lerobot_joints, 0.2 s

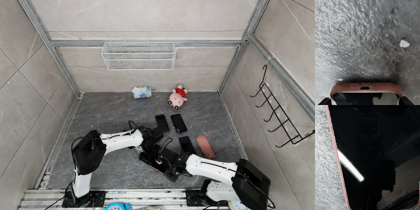R joints 57 72 33 -42 1 4, 116 -135 25, 10 13 -99, 79 -61 0, 0. L joints -55 115 82 -53 12 -113, 194 -31 29, -14 -16 -98, 84 -54 -3, 72. Camera -117 -57 888, 64 -1 -77, -1 -100 0
{"right_j1.pos": 56.9, "right_j2.pos": 71.8, "right_j3.pos": 33.0, "right_j4.pos": -42.1, "right_j5.pos": 0.9, "right_j6.pos": 3.8, "right_grip.pos": 0, "left_j1.pos": -55.1, "left_j2.pos": 115.2, "left_j3.pos": 81.5, "left_j4.pos": -52.7, "left_j5.pos": 12.2, "left_j6.pos": -113.0, "left_grip.pos": 79}

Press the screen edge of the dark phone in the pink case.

{"right_j1.pos": 56.6, "right_j2.pos": 73.0, "right_j3.pos": 31.3, "right_j4.pos": -45.1, "right_j5.pos": 1.7, "right_j6.pos": 4.0, "right_grip.pos": 0, "left_j1.pos": -55.1, "left_j2.pos": 114.9, "left_j3.pos": 82.1, "left_j4.pos": -53.1, "left_j5.pos": 12.2, "left_j6.pos": -112.8, "left_grip.pos": 78}
